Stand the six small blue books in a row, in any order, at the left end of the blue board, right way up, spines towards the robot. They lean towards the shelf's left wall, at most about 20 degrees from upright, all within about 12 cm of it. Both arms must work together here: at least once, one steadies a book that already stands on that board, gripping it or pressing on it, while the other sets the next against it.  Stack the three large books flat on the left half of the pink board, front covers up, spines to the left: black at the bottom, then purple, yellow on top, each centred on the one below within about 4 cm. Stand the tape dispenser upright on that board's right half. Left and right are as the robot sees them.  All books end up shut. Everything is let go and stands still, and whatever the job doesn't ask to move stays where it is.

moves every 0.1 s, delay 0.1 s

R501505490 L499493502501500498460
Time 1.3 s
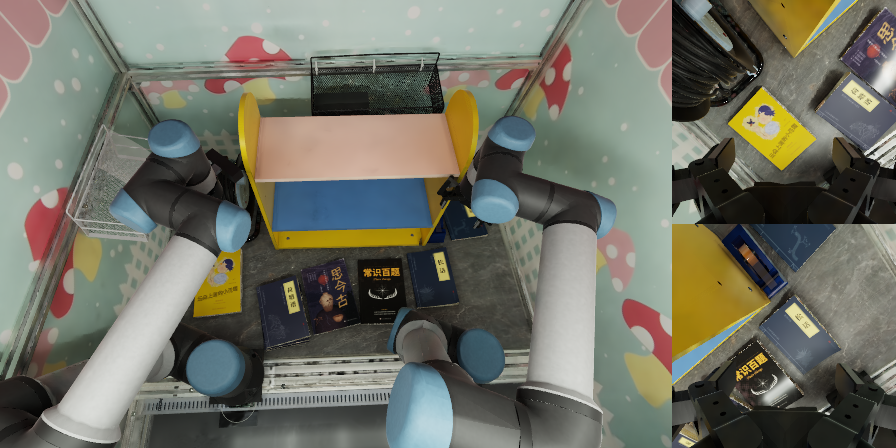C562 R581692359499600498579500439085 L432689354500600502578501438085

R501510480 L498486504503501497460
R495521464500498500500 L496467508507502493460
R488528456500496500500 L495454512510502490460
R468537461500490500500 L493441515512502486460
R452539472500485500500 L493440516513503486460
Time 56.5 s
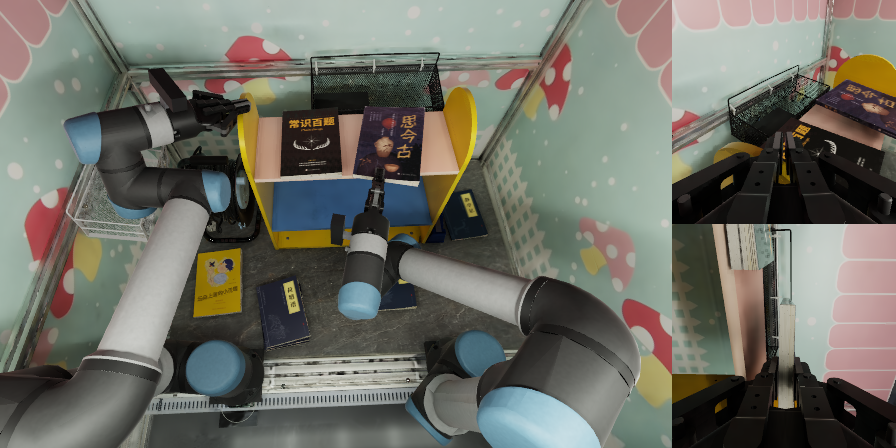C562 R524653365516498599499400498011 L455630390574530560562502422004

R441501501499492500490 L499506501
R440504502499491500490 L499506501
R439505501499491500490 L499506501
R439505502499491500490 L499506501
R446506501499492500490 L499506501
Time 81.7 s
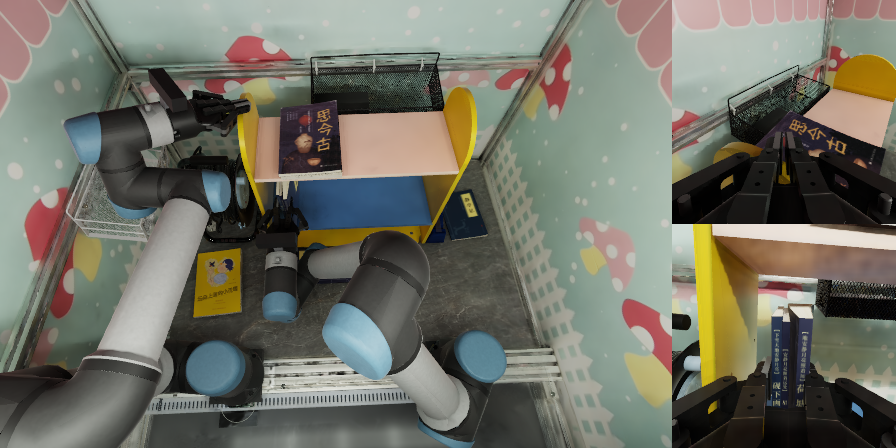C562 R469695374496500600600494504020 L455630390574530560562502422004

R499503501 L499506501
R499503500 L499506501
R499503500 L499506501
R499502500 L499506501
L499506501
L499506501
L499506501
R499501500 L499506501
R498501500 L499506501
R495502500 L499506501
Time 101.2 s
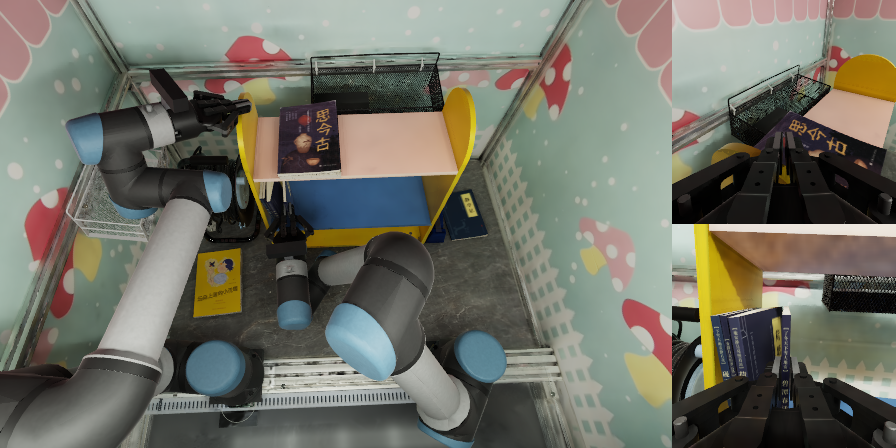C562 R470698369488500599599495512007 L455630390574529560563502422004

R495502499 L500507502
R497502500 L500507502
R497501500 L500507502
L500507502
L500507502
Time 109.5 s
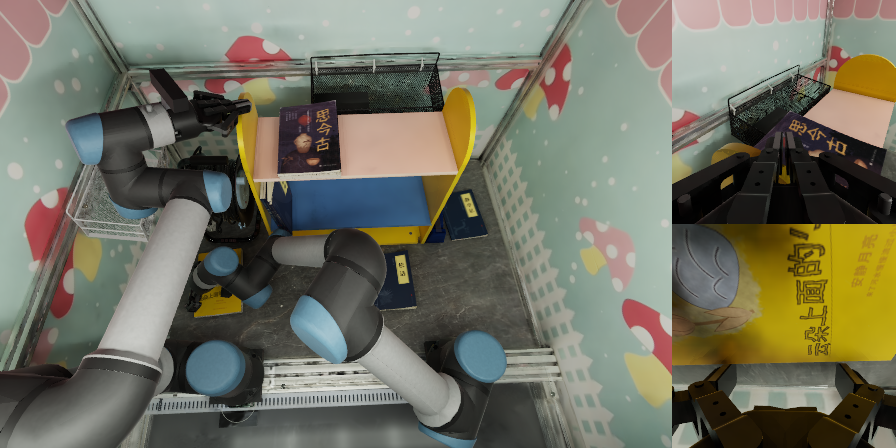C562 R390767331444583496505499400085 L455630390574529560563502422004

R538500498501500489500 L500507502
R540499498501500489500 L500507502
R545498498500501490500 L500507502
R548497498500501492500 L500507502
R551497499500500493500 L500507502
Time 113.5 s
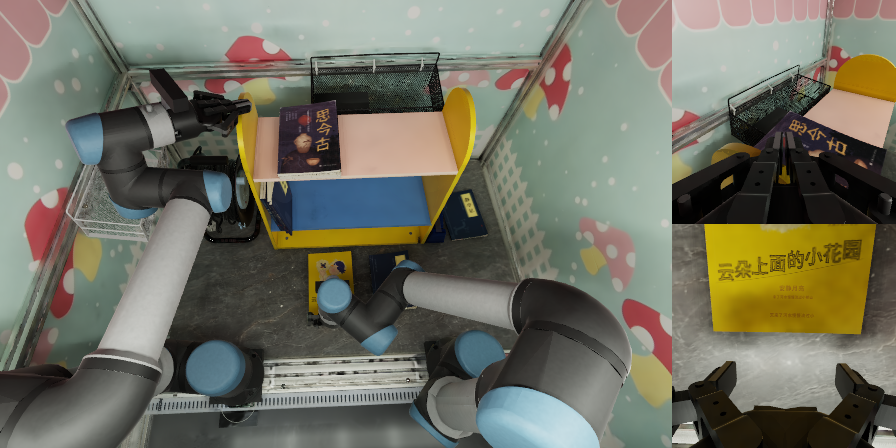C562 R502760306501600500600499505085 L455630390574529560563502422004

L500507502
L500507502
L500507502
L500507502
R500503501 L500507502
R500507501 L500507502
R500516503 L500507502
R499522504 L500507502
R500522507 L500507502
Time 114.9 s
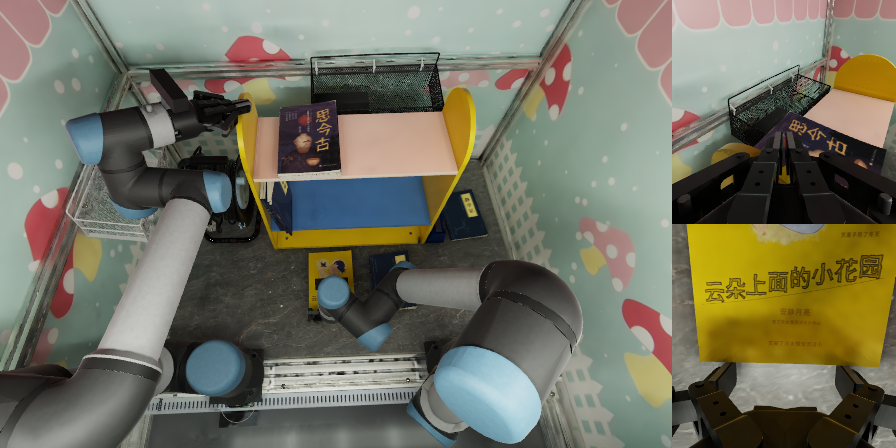C562 R501768313500600502600500506085 L455630390574529560563502422004

R501502516 L500507502
R500502511 L500507502
R500501505 L500507502
R500501504 L500507502
R500501503 L500507502
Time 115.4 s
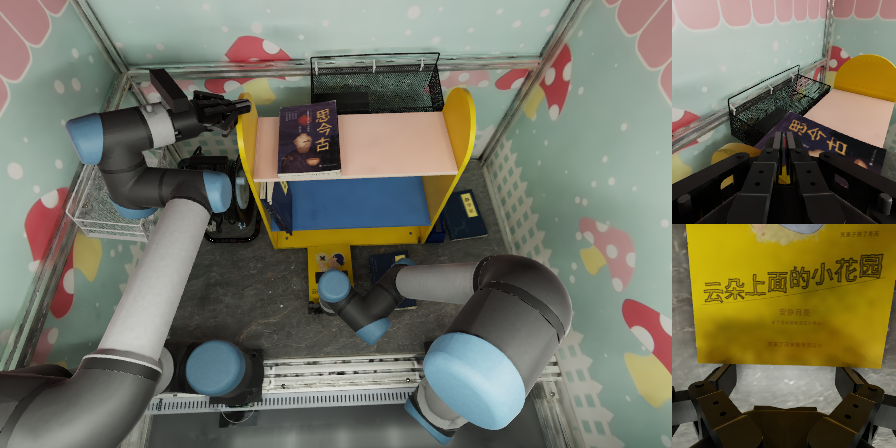C562 R502769317500600504600500507085 L455630390574529560563502422004

R500501503 L500507502
R500500503 L500507502
R500500503 L500507502
R500500503 L500507502
R500500503 L500507502
R500500503 L500507502
R500500503 L500507502
R500500503 L500507502
R500501503 L500507502
R500500503502499500500 L500507502
R500498503504499499500 L500507502
R500496502506498499500 L500507502
R500494503506499499500 L500507502
R500492502506498499500 L500507502
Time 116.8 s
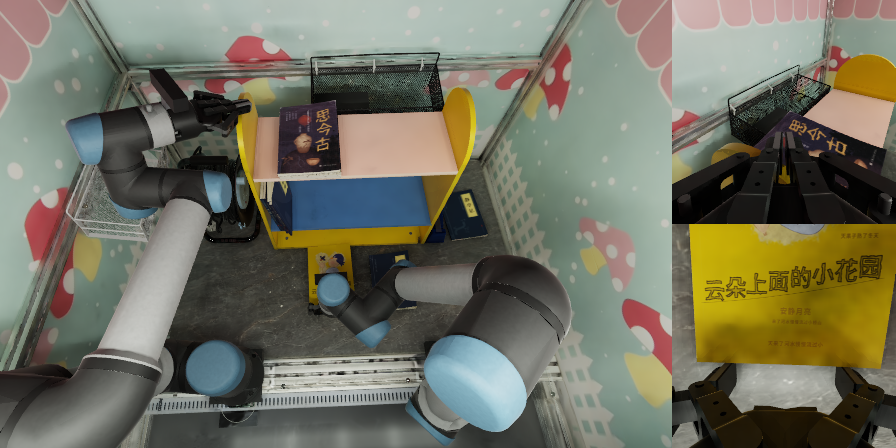C562 R502768317501600508600499509085 L455630390574529560563502422004

R500490502506498498500 L500507502
R500489502507498497500 L500507502
R500490503507498497500 L500507502
R500490504509500496500 L500507502
R499491505511501496500 L500507502
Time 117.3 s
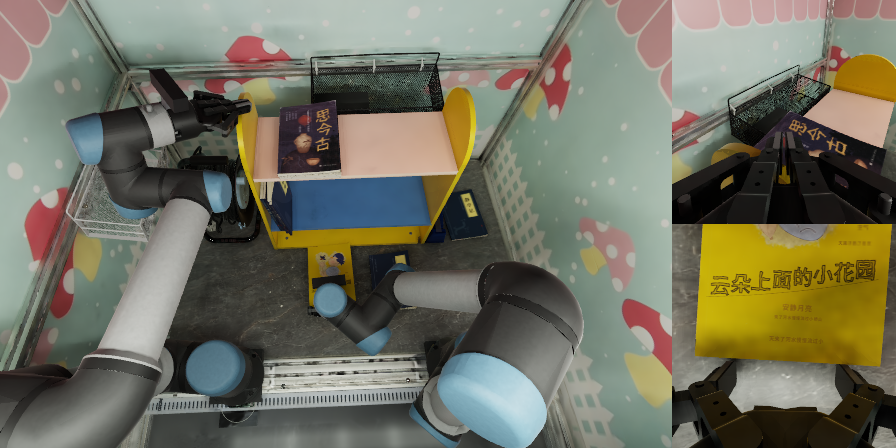C562 R502765317504598518599493512085 L455630390574529560562502422004

R499491506514502495500 L500507502
R499492507516502495500 L500507502
R499493507517502496500 L500507502
R499494507518502497500 L500507502
R499495507518502498500 L500507502
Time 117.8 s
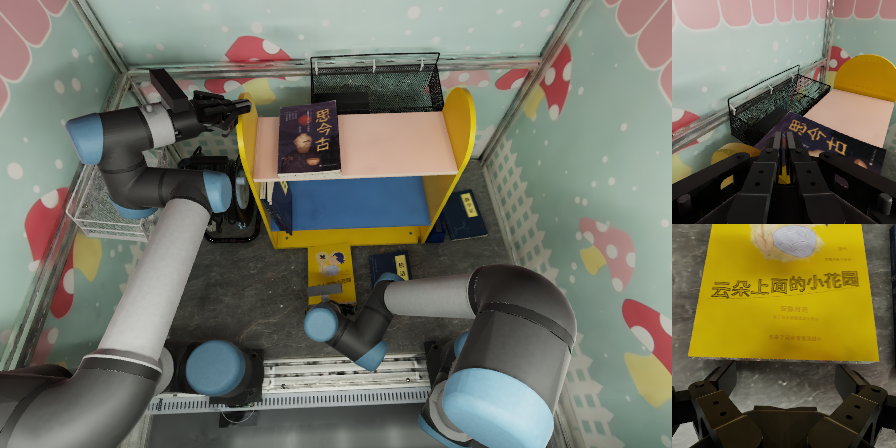C562 R502761319511591540599485507085 L455630390574529560562502422004

R500496506519503498500 L500507502
R500497506519503498500 L500507502
R501498505519502498500 L500507502
R501499505519502498500 L500507502
R501500504520502498500 L500507502
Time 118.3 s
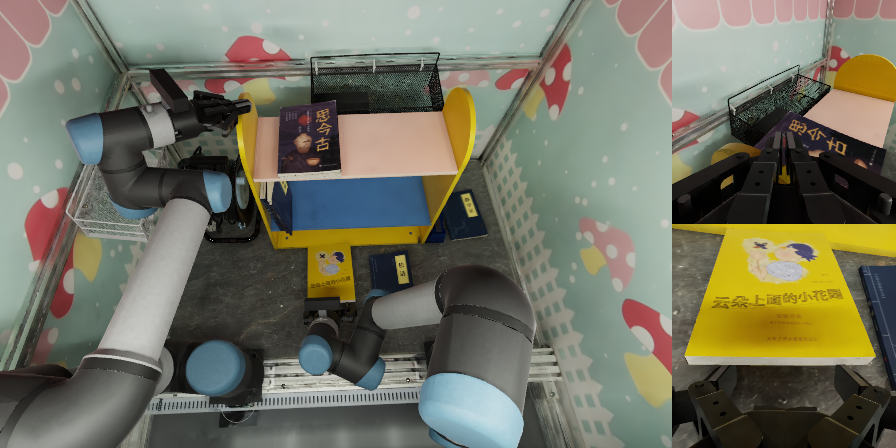C562 R502760321514575565598483499085 L455630390574529560562502422004

R501500503520503498500 L500507502
R500500503519503498500 L500507502
R500498502517504498500 L500507502
R500498501515505497500 L500507502
R502495500512504493500 L500507502
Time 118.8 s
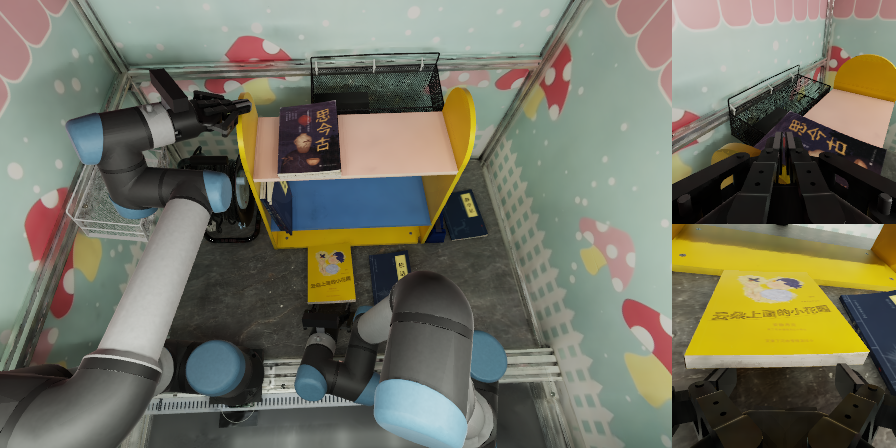C562 R502759322518555581598482490085 L455630390574529560562502422004

R502494500508503489500 L500507502
R504490501501500480500 L500507502
R505488502494498473500 L500507502
R503487507492487468500 L500507502
R499488512492477468500 L500507502
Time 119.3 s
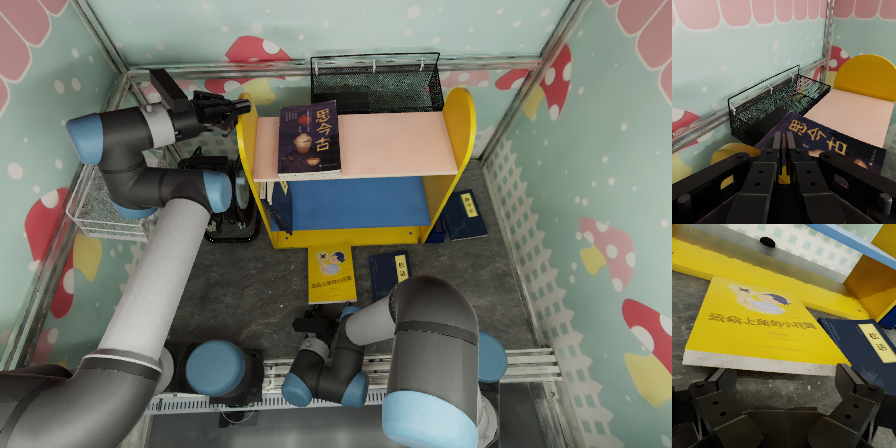C562 R504755323532543584587452491085 L455630390574529560562502422004

R493491513492468467488 L500507502
R490493510492470468488 L500507502
R492497506495478476489 L500507502
R491499504495478475482 L500507502
R489502502494475473482 L500507502
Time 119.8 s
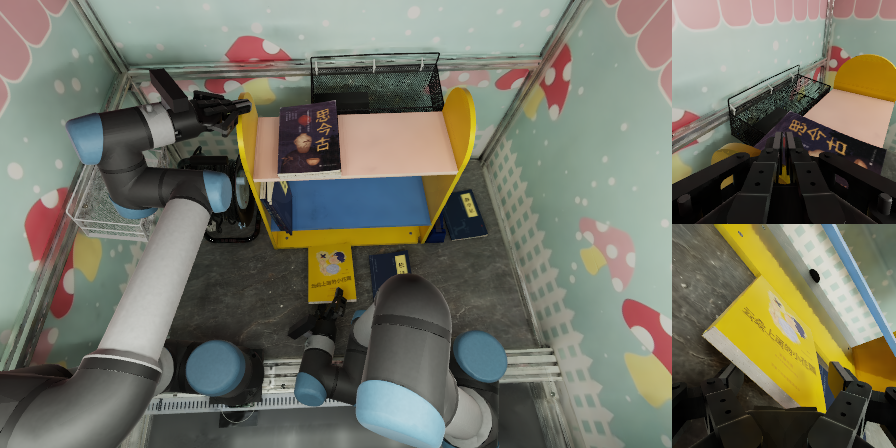C562 R500752326514540590556422526072 L455630390574529560562502422004

R488504501492471467469 L500507502
R491506501493472469483 L500507502
R495506501494478475477 L500507502
R497506501495481479490 L500507502
R499505499497490488460 L500507502
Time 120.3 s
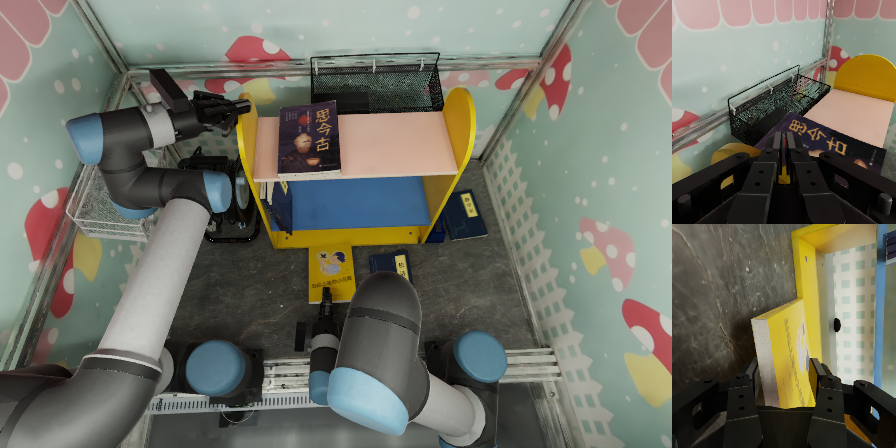C562 R496753326497546589503411546032 L455630390574529560562502422004

R500505498499496494468 L500507502
R501501499500500500469 L500507502
R500496501500500500484 L500507502
R500487504499500500483 L500507502
R500480505499500500484 L500507502
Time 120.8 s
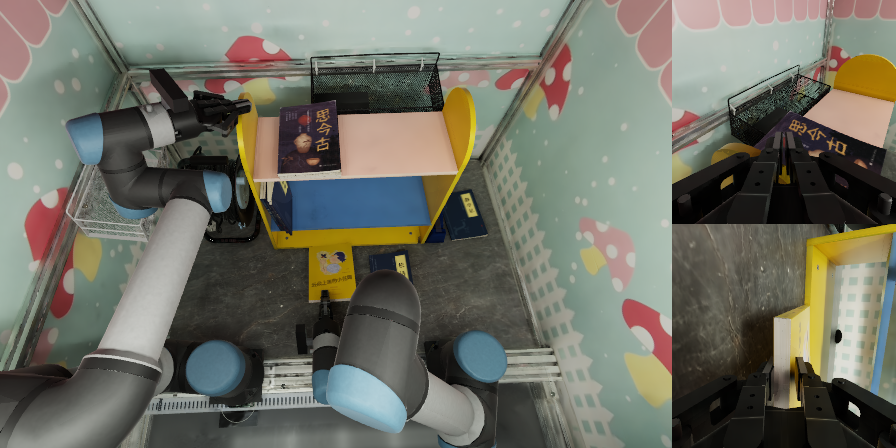C562 R495752326495547588497412547016 L455630390574529560562502422004

R500475507 L500507502
R500474507500500500485 L500507502
R500483505500501500486 L500507502
R501493502500501500487 L500507502
R500500501500500500488 L500507502
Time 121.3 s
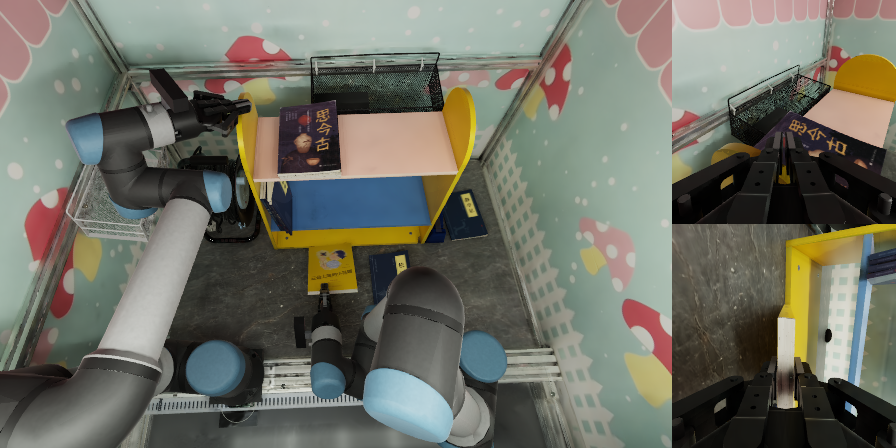C562 R495743328495547588497412547012 L455630390574529560562502422004

R500500501500500500488 L500507502
L500507502
L500507502
L500507502
L500507502
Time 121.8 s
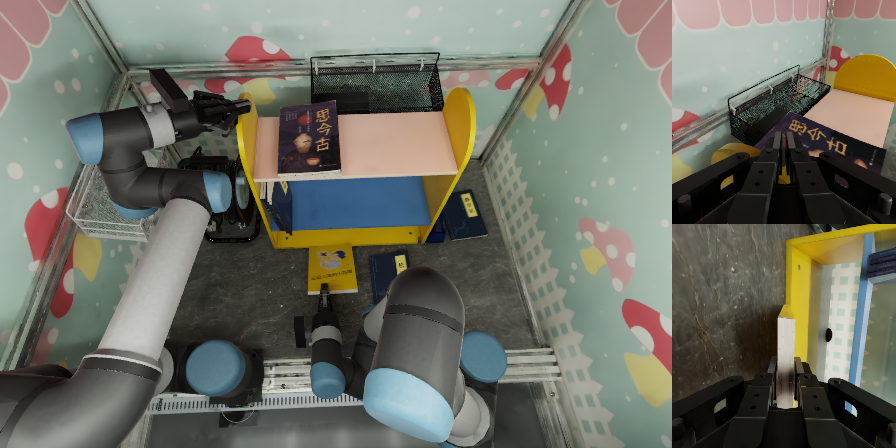C562 R495743328495547588497412547012 L455630390574529560562502422004

R499492497502500500490 L500507502
R497484493 L500507502
R493463484506500500490 L500507502
R490449478508500501490 L500507502
R488434476511500501490 L500507502
R489429478510500501490 L500507502
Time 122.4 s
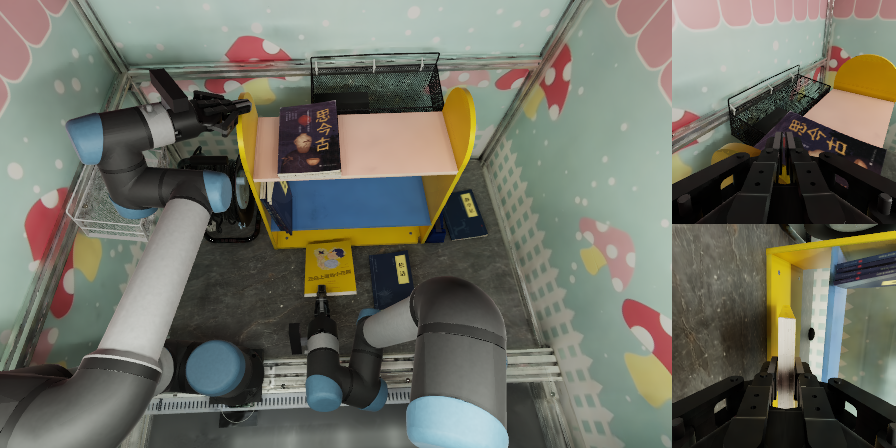C562 R493728321496539592497408539012 L455630390574529560562502422004

R489423485510500501490 L500507502
R490419489510499501490 L500507502
R491417495510499501490 L500507502
R492415496510500500490 L500507502
R492415498509500500490 L500507502
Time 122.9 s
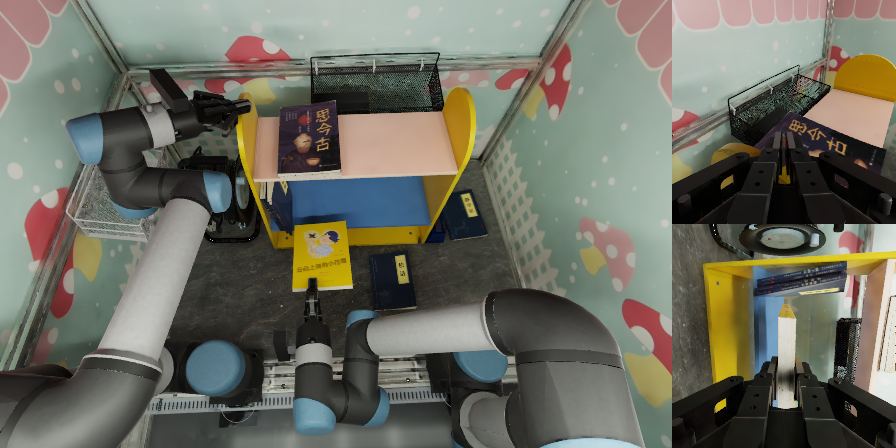C562 R489692317495524597498403524012 L455630390574529560562502422004

R492414497509500500490 L500507502
R492420501509499501490 L500507502
R493423504509500501490 L500507502
R494439515508500500490 L500507502
R495450524507500500490 L500507502
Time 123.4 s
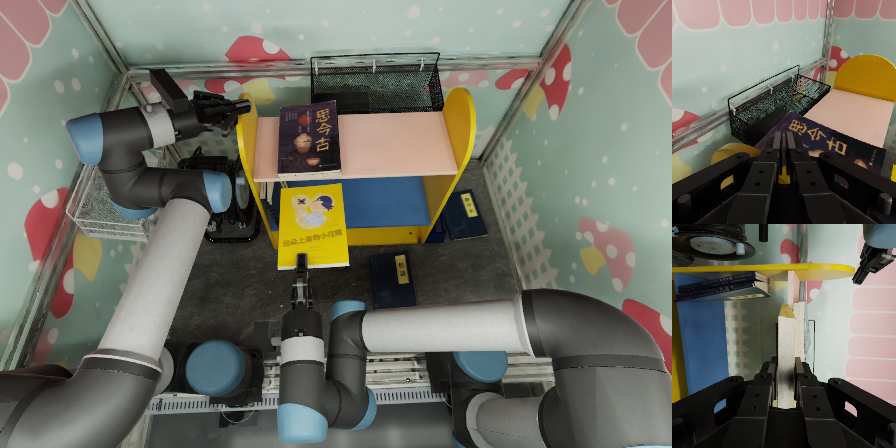C562 R485657318495511599500401511012 L455630390574529560562502422004

R496472540505500500490 L500507502
R496483549504500500490 L500507502
R498499562503500499490 L500507502
R498506567503500499490 L500507502
R499512571503500500490 L500507502
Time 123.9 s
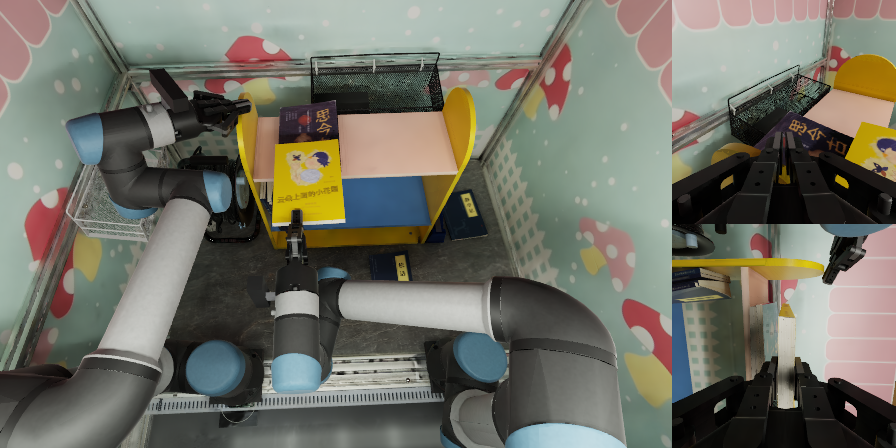C562 R483650341495504600499400504012 L455630390574529560562502422004

R498513569 L500507502
R498513556502500500490 L500507502
R498513543 L500507502
R498513523502500499490 L500507502
R499513512 L500507502
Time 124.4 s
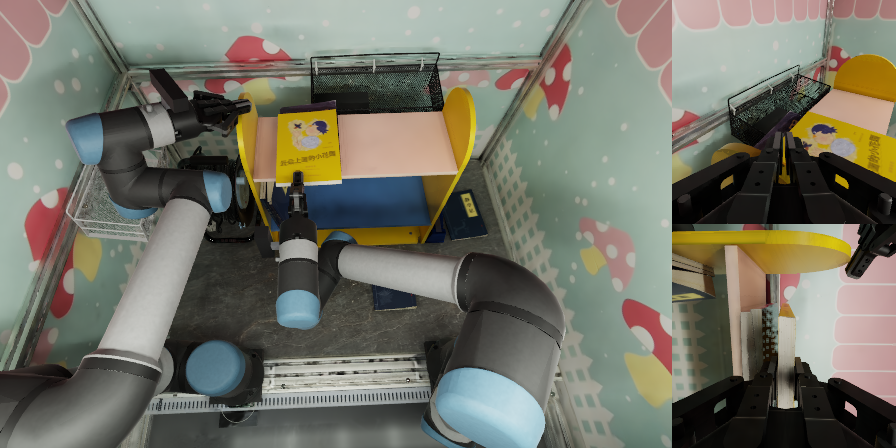C562 R482656364495501600500400501012 L455630390574529560562502422004

R499510502 L500507502
R499507501 L500507502
R499504501 L500507502
R499503501 L500507502
L500507502
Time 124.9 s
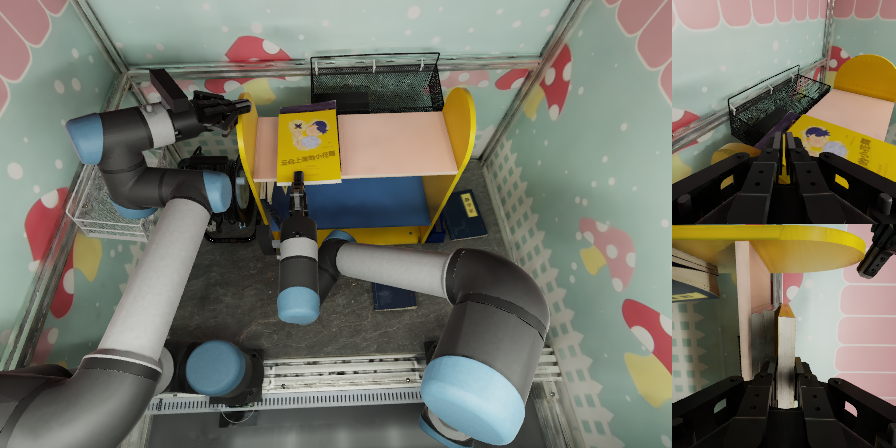C562 R482658365495500600500400500012 L455630390574529560562502422004

L500507502
L500507502
L500507502
L500507502
L500507502
R500500500501500500518 L500507502
R500501500501500500518 L500507502
R500502496500500500518 L500507502
R500502493500500500509 L500507502
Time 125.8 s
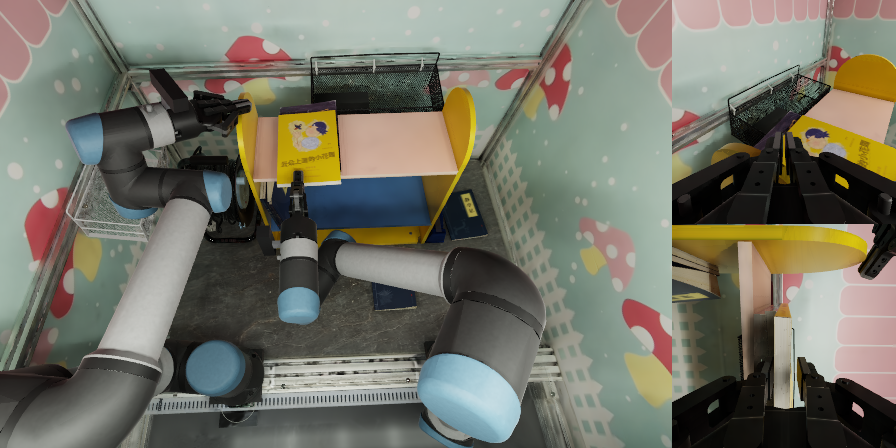C562 R482659365495500600499400500030 L455630390574529560562502422004

R501499483 L500507502
R502496475 L500507502
R508490477 L500507502
R514486486 L500507502
R514485501 L500507502
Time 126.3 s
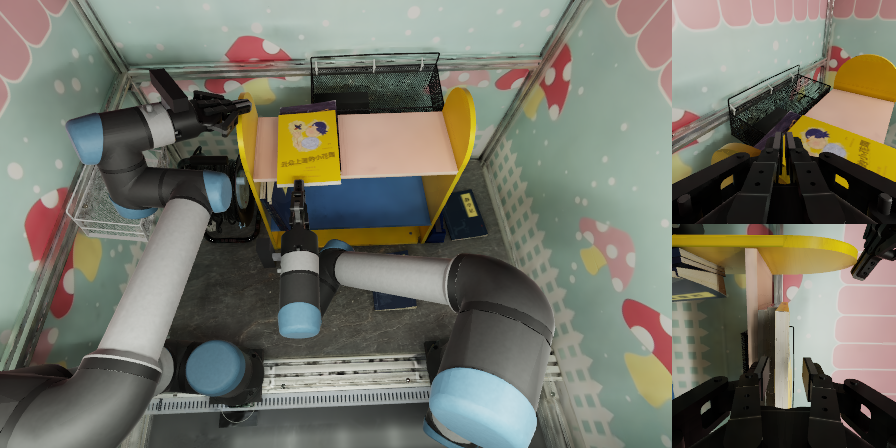C562 R483658358495500600499400500030 L455630390574529560562502422004

R511489510 L500507502
R505494518 L500507502
R503496520 L500507502
R500498520 L500507502
R500498518 L500507502
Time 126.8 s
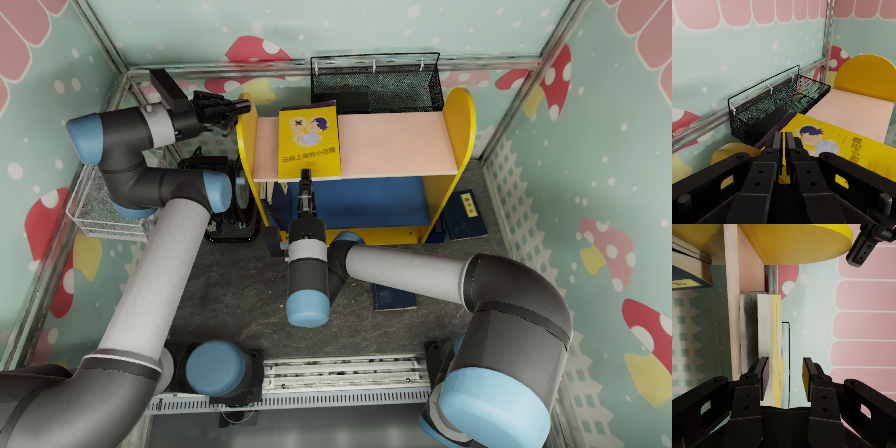C562 R486655364495499600499400499030 L455630390574529560562502422004

R500499513 L500507502
R500499509 L500507502
R500499504 L500507502
R500499502 L500507502
L500507502
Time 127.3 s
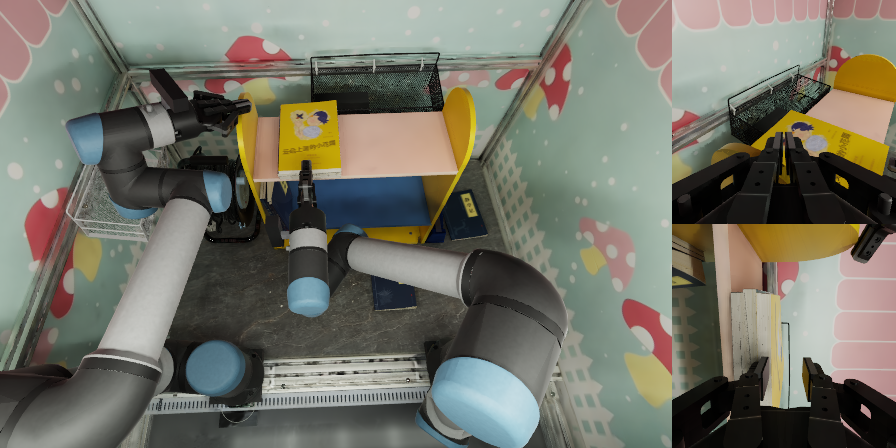C562 R486654368495499600499400499030 L455630390574529560562502422004

L500507502
L500507502
L500507502
L500507502
L500507502
R500500492 L500505501
R500501484 L500503501
R501503463 L500498500
R502503449499500501500 L499492499
R507513443494503507540 L497491489503501504496
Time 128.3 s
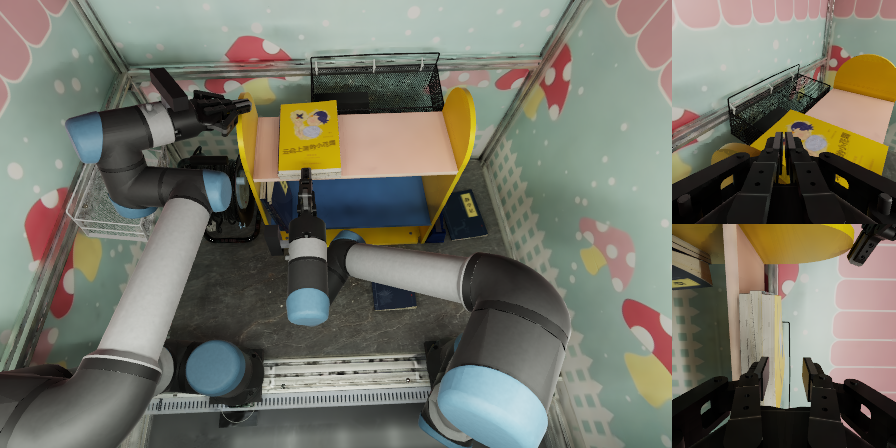C562 R487655358495500600499400500030 L455630391574530560563501422004

R512521449490505512540 L494491480507503507514
R517530465485508518540 L489497464514506512500
R517527479486507516540 L492499474510505509500
R518531487483508520528 L490503467514506511491
R516526488487507516515 L494501482508503506486
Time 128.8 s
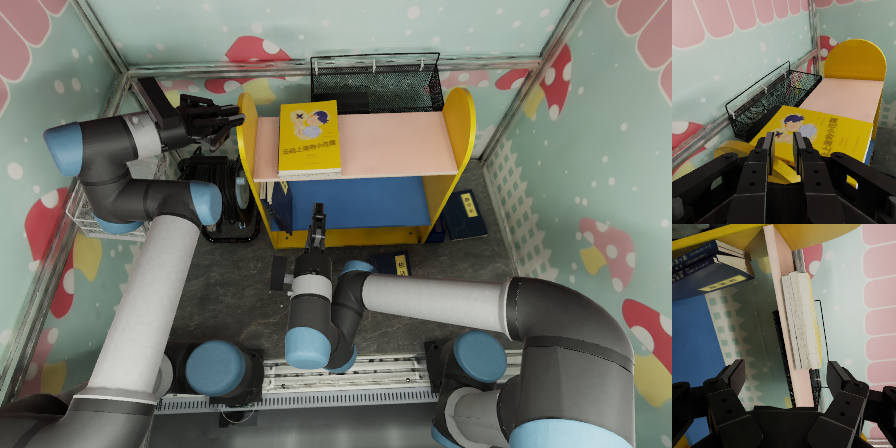C562 R493667343503520598521404519083 L452628380574532560556520420017

R521536486482510522500 L489503467514506511487
R516527490487507515500 L494501481507504506500
R523539487480510524500 L490503467514506512500
R525545486477513527500 L490506467515507513500
R533558483470520535500 L486511456522509518500
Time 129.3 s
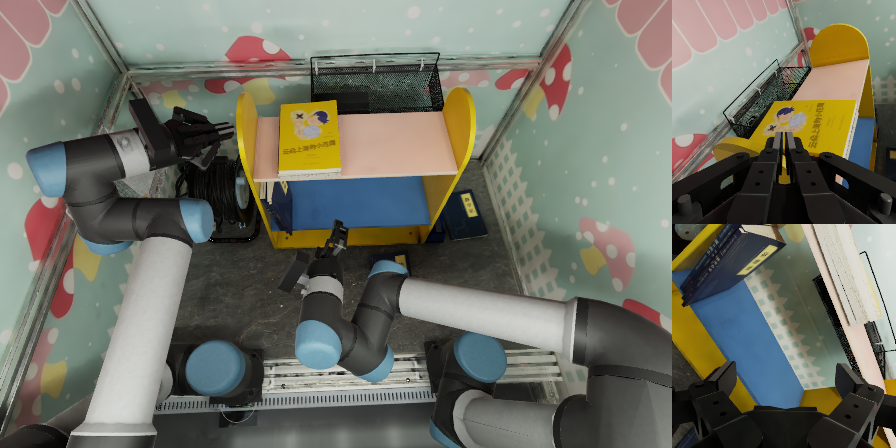C562 R502683338505550587554426539085 L449629367573532560544545422004

R530555487472524532500 L488516464522510518496
R529552490475527529500 L490521469522509518514
R527547495478532526500 L493528477522510518500
R525545498479536523500 L494533481522510518500
R523541502480541520500 L496537487523510518491
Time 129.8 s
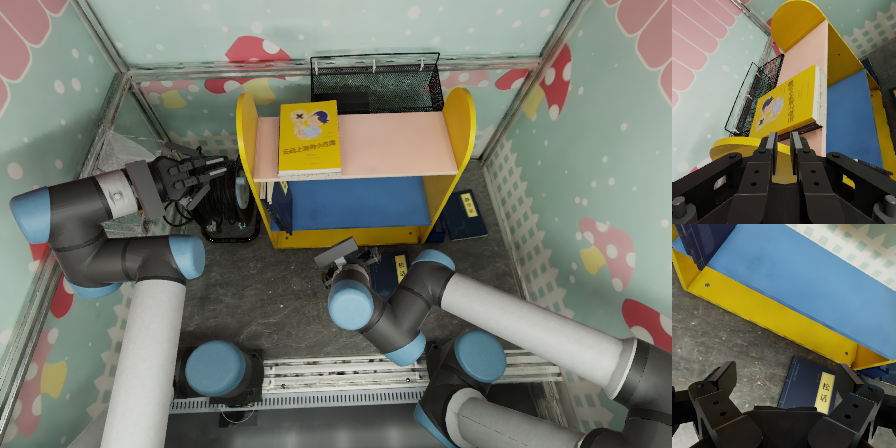C562 R514705335507580559591470530085 L445638355573534560518575436015

R522540503480542517500 L496537490523510518486
R521538504480543516500 L497534492521509516486
R520537505480543516500 L497530493519508515500
R521537506482544515500 L498521494513505510500
R522538506483544514500 L499514496509503507500
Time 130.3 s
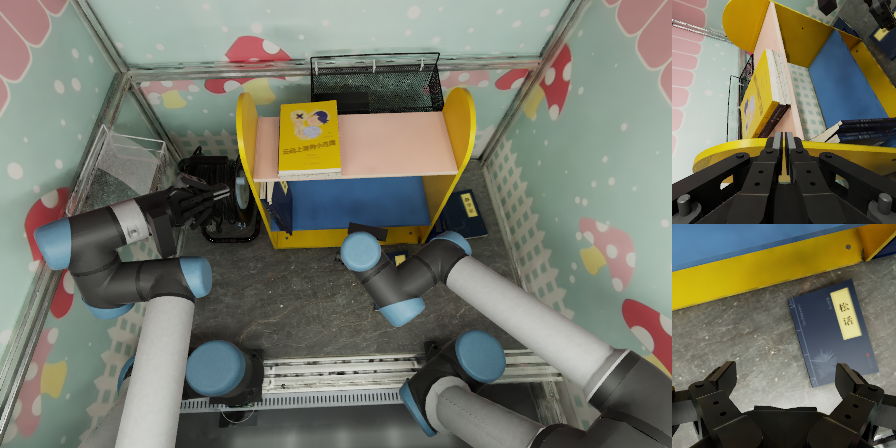C562 R524723337510597520593498464085 L444654351572534560486592464004

R527539508488545510500 L499505498504501503500
R530540509492546506500
R536541513498547499500
R539541514501547495500
R539537514503544492500
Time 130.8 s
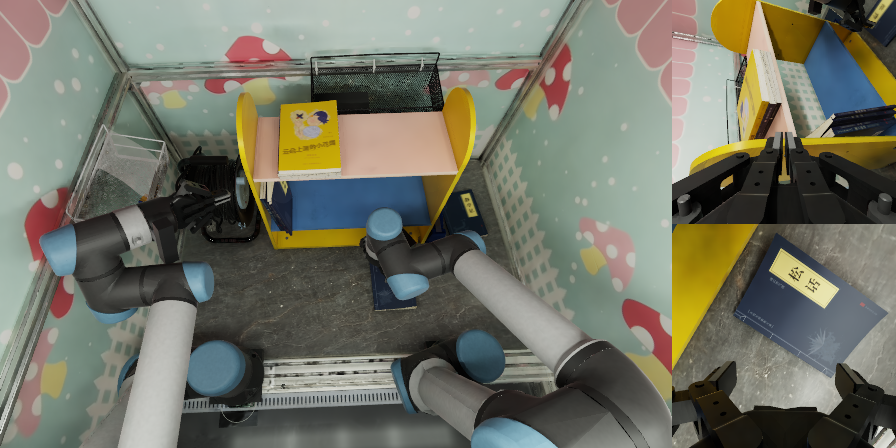C562 R538741343510599503546498411085 L443656351572534561483593467004

R537534512504540491500
R526525508503528493500
R518518505502519495500
R508508502500508498500
R504504500500503499500
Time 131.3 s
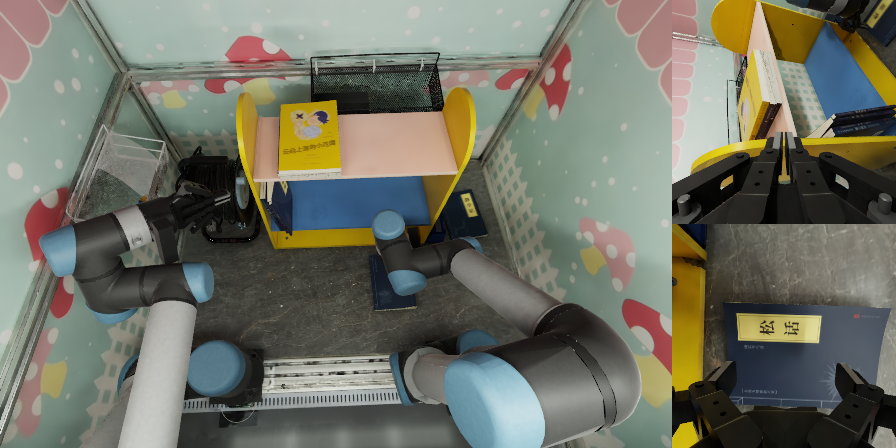C562 R548751347520598502506500400085 L443656351572534561483593468004

hold
hold
hold
hold
R506501500499500499500
R513502501
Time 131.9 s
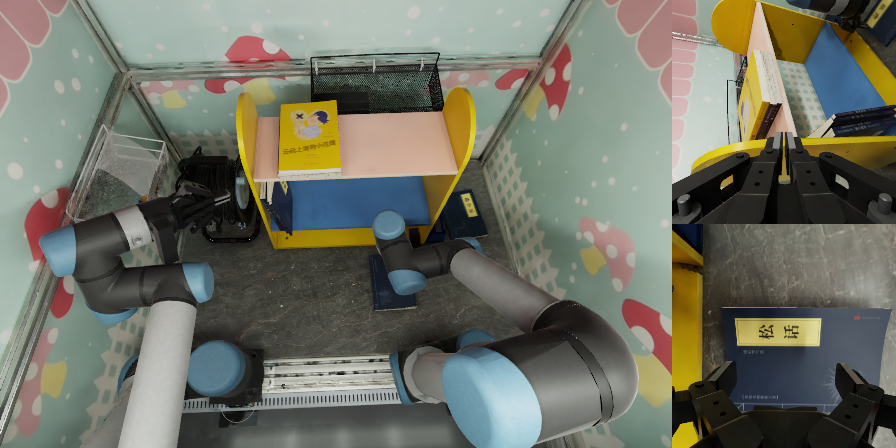C562 R549751347521598501505500400085 L443656351572534561483593468004

R529506502500500497500
R540509503500499496500
R548511504500499495500
R547511504500499496500
R536517503
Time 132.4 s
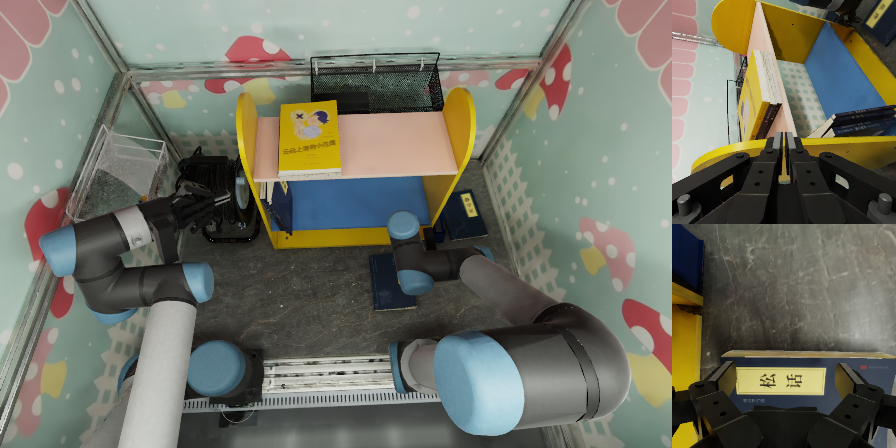C562 R566755350526596501506500400085 L443656351572534561483593468004

R525523501500499498500
R509527500
R502527499
R494520500
R491514499
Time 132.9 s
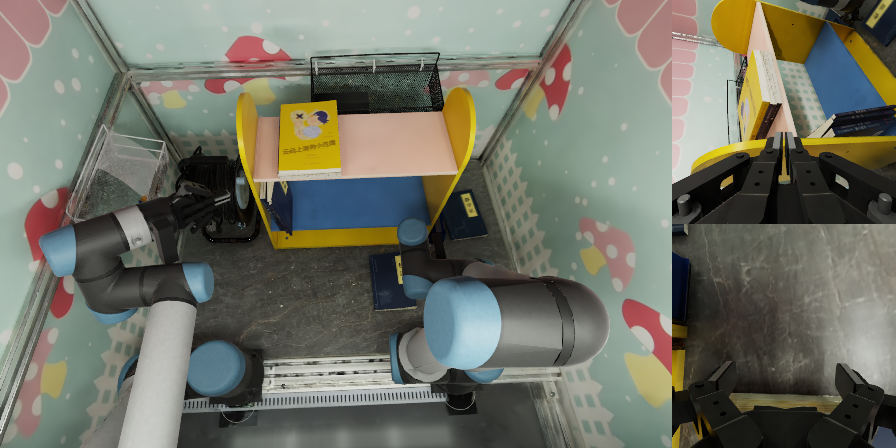C562 R571765350528596502507500400085 L443656351572534561483593468004

R478507499
R467504500
R458501509500491500500
R458501516500482500500
R458501520500474500500
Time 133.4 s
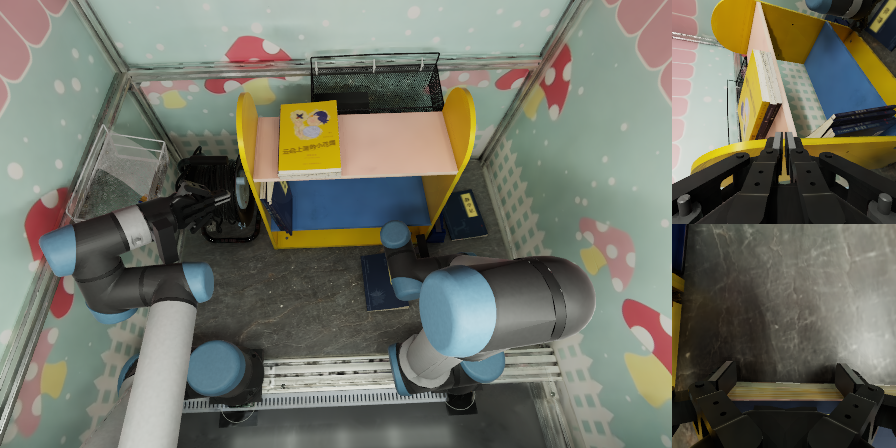C562 R559767351528596503512500401085 L443656351572534561483593468004

R458501519500473500500
R456500515500473500500
R455500512500473500500
R453500507500473500500
R453501505500472500500
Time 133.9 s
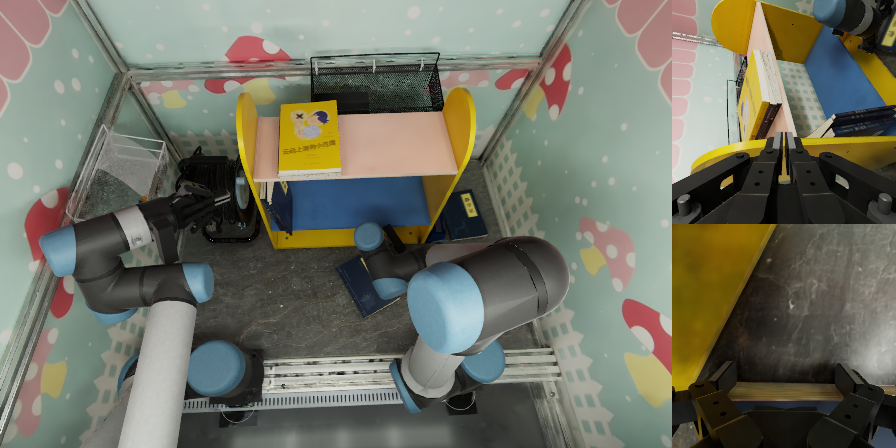C562 R538767358524596515555500417085 L443656351572534561483593468004

R453501500500473500500
R454501496500473500500
R454500491500473500500
R454500489499472500500
R455500484499472500500
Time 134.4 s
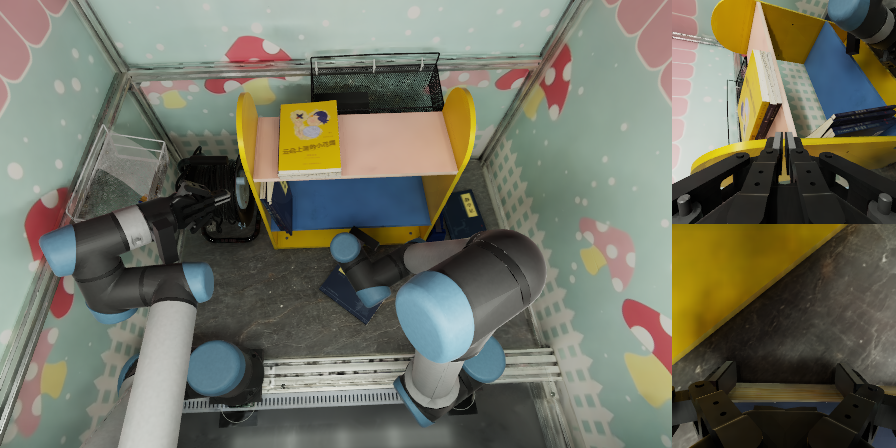C562 R517767355515596524585500447085 L443656351572534561483593468004

R457501482500473500500
R459501476500473500500
R461501475500473500500
R468500475500476500500
R474501479500480501500
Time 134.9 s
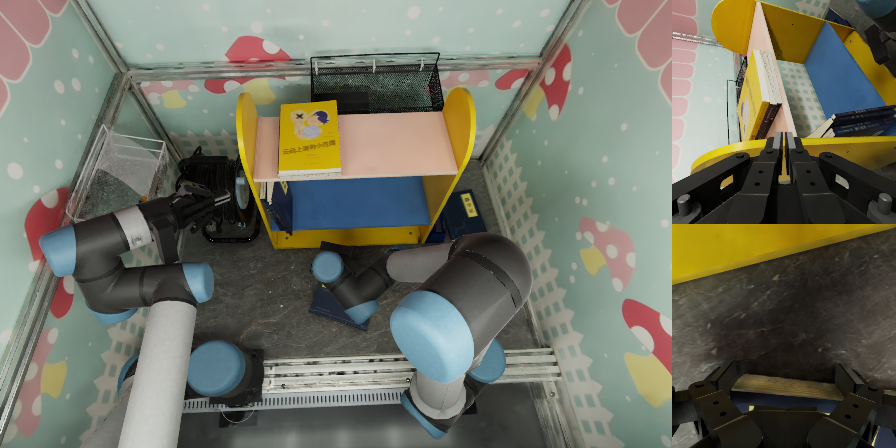C562 R500767345505596528599499486085 L443656351572534561483593468004

R486496488500489500500
R493492495499495500500
R499481499
R499473499499501501500
R498474485497503501500
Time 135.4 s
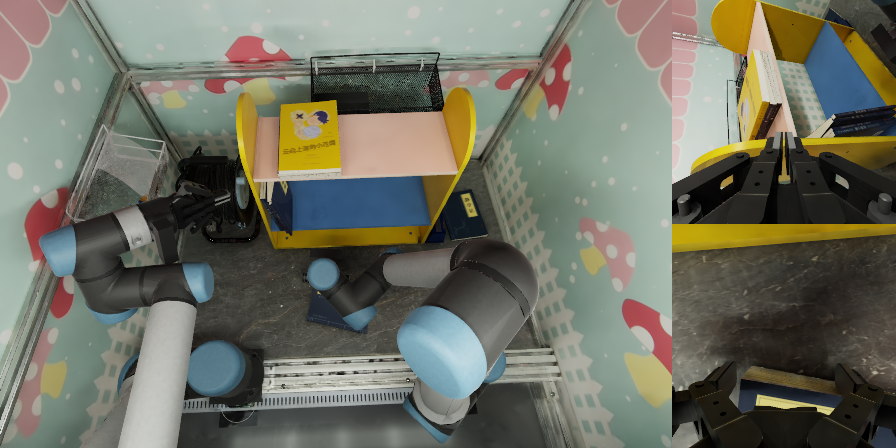C562 R497762341502596527600499495085 L443656351572534561483593468004

R497482471494506502500
R496493452491508502500
R496498444490510503500
R496502438489511503500
R496502437488511503500
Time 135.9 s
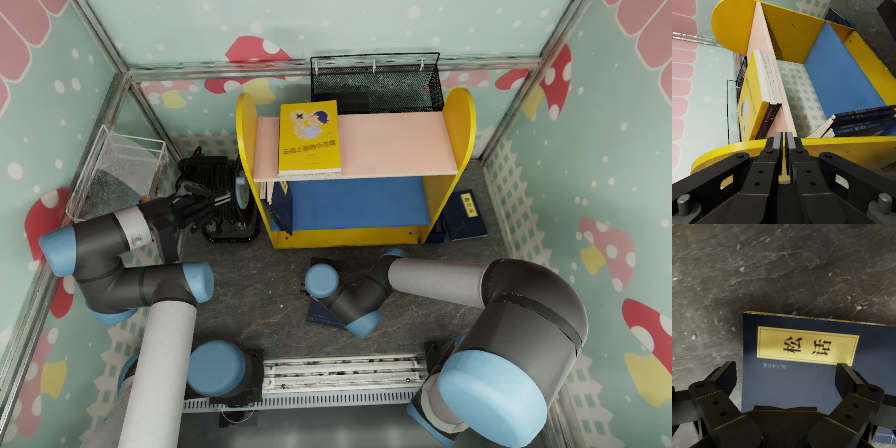C562 R496758322502599514599500483085 L443656351572534561483593468004

R497502444489510503500
R497502450491508502500
R498501466494506502500
R498500476496504501500
R499499490
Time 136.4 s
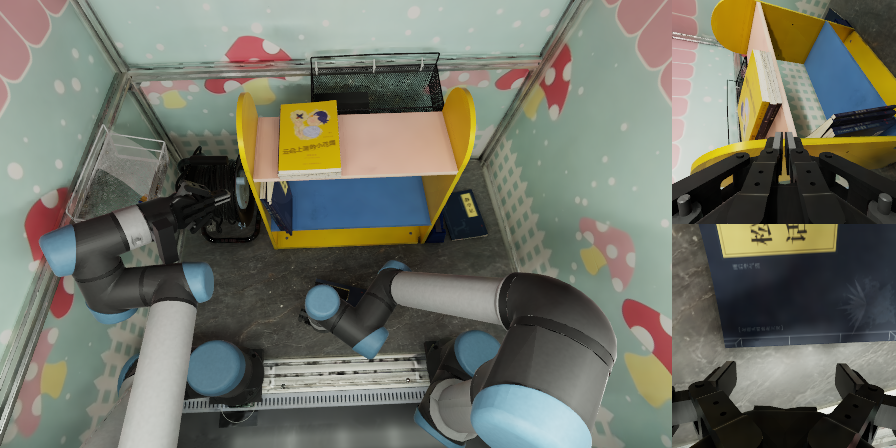C562 R496759302500600501596500471085 L443656351572534561483593468004

R500500495
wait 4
R501503500500499500500
R503507499500498500500
R506517499500495500500
R509524500500494500500
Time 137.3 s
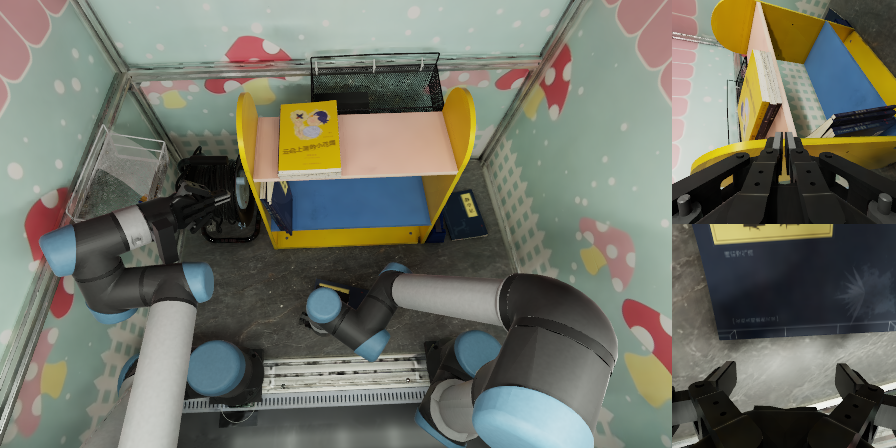C562 R497761301500600500596500473085 L443656351572534561483593468004

R509523504500495500500
R507517507500497500500
R507509516500496499500
R508506522500495499500
R511503530500493499500
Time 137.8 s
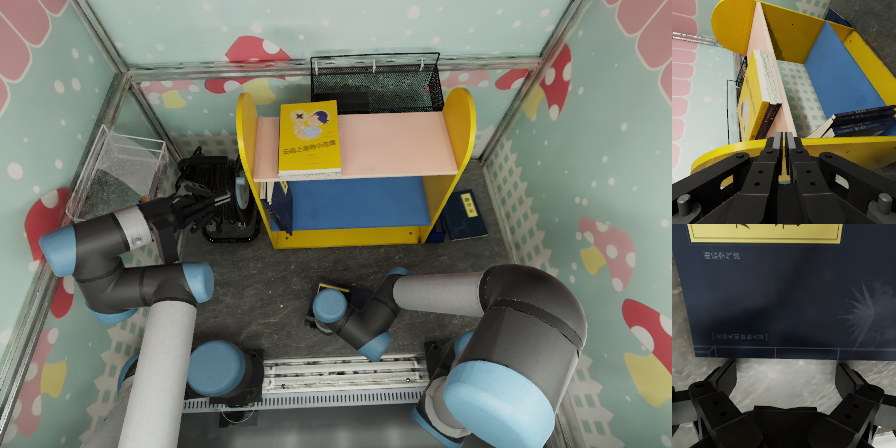C562 R500768306500600501598500480085 L443656351572534561483593468004

R511502533500492500500
R512502535501491500500
R511501535501491500500
R512501534501492500500
R512501535501491499500
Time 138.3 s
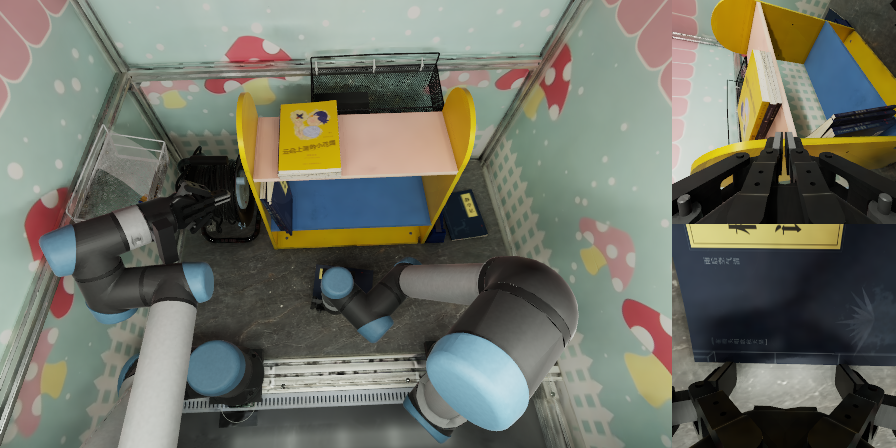C562 R504768321500600502600500493085 L443656351572534561483593468004

R512502535501491499500
R511501536501491499500
R510501532501493500500
R508501528501494500500
R505502520500496500500
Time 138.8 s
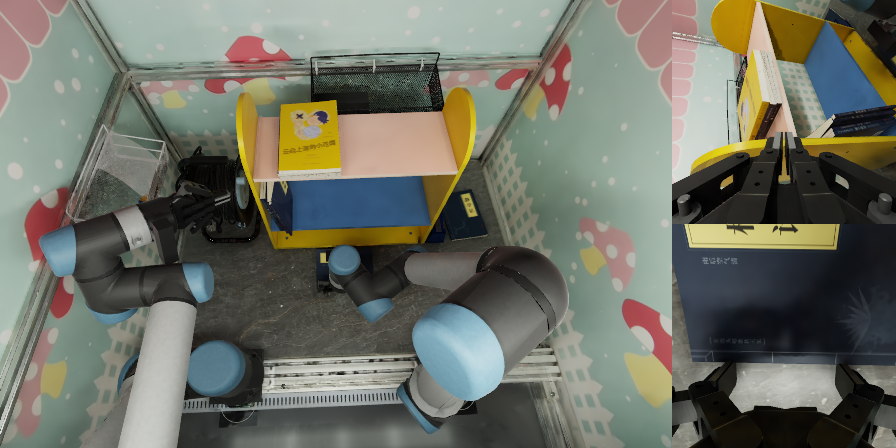C562 R508768334500600504600500505085 L443656351572534561483593468004

R503501514
R501501508
R500501505
R500501503
R500501503
